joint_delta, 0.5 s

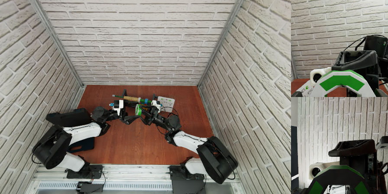R joints 34 76 26 71 -33 104, 254 -27 308, 36 89 28, 4 28 -96, 66. L joints -31 87 38 71 50 -11, 255 -7 314, 10 -97 23, -99 -13 -8, 80. Camera -112 -58 881, 63 0 -78, 1 -100 0

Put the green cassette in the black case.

R500500500500503500493 L498500500501506500474
